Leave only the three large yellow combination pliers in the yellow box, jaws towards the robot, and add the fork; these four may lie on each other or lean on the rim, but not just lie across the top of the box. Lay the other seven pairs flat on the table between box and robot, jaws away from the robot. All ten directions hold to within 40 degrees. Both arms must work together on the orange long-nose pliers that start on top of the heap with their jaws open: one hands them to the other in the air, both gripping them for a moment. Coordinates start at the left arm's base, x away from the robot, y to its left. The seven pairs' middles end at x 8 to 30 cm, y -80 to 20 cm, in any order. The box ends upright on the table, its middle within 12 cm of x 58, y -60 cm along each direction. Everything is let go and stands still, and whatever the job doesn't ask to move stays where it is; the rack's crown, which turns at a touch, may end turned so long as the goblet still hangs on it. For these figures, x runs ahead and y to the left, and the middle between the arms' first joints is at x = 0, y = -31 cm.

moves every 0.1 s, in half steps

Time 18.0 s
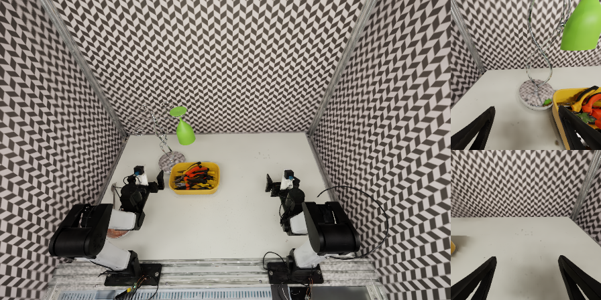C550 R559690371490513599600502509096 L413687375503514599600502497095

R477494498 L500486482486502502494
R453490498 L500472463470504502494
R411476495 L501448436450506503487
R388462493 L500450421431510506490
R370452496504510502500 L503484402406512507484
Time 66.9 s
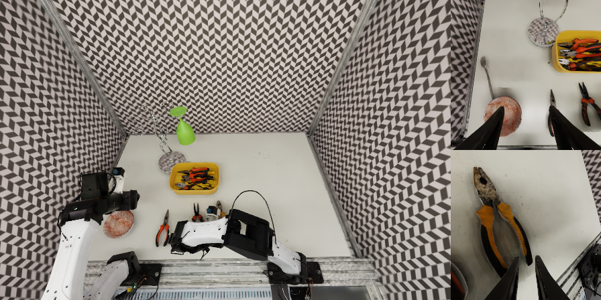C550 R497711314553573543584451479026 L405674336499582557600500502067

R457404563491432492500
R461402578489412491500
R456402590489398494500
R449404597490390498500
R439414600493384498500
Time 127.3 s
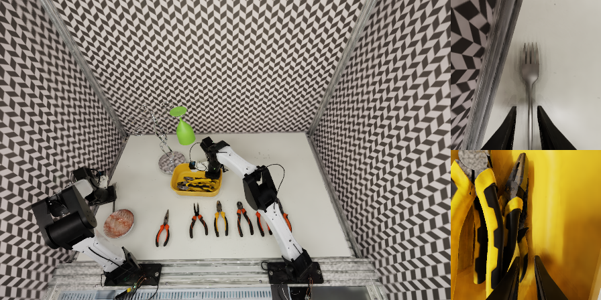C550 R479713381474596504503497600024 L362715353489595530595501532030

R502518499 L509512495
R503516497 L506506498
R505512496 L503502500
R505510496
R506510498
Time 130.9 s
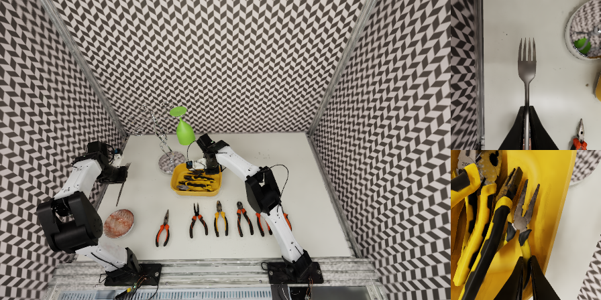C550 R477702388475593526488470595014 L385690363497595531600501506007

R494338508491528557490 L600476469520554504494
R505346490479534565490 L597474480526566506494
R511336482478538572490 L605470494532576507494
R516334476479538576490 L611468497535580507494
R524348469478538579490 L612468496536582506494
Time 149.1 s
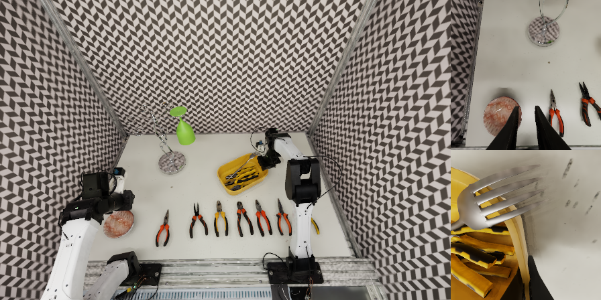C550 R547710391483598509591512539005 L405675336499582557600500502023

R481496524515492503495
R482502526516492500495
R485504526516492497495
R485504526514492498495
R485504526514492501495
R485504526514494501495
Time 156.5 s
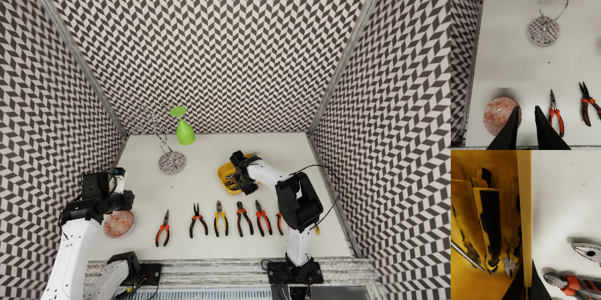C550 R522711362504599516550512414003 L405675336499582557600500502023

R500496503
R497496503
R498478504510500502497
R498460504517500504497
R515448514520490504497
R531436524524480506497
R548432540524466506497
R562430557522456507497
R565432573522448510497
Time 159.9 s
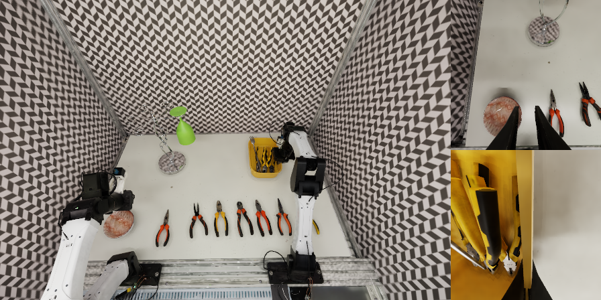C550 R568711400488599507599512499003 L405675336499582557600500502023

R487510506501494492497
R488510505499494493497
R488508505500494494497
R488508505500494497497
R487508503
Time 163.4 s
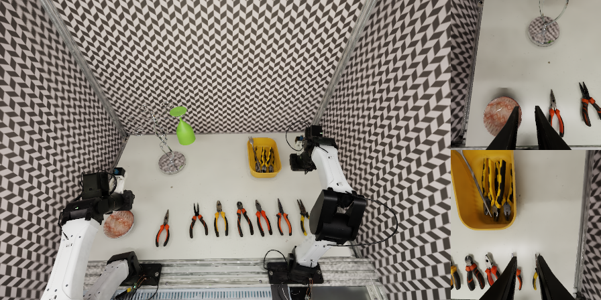C550 R577679370497595531600503500033 L405675336499582557600500502023

R526462469526498493500
R516468491520498496500
R510476499516498497500
R507478502513498497500
R506480500511500498500
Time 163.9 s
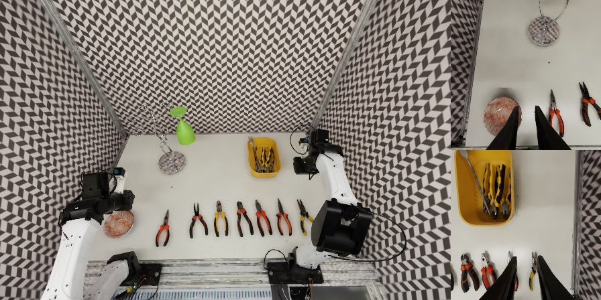C550 R579678368498593537600502502033 L405675336499582557600500502023

R506480500511500498500
R506480498510500499500
R504480499509500498500
R503486500506500498500
R501496502
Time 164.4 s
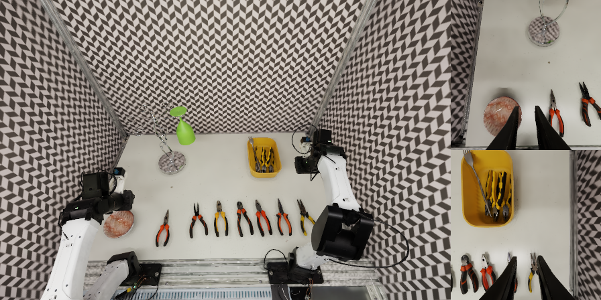C550 R580675368498591541600501502033 L405675336499582557600500502023

hold
hold
hold
hold
hold
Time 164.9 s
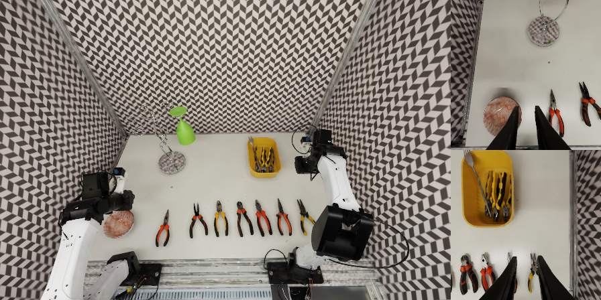C550 R580675368499591542600501502033 L405675336499582557600500502023

hold
hold
hold
hold
hold
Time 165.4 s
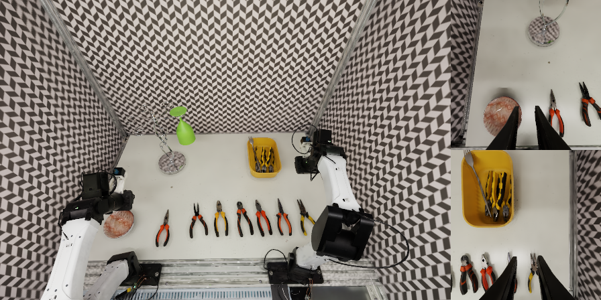C550 R580675368499591542600501502033 L405675336499582557600500502023

hold
hold
hold
hold
hold
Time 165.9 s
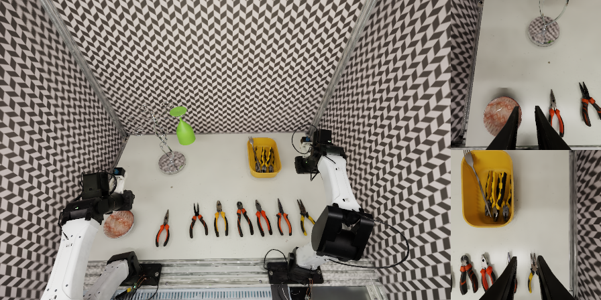C550 R580675368499591542600501502033 L405675336499582557600500502023

done
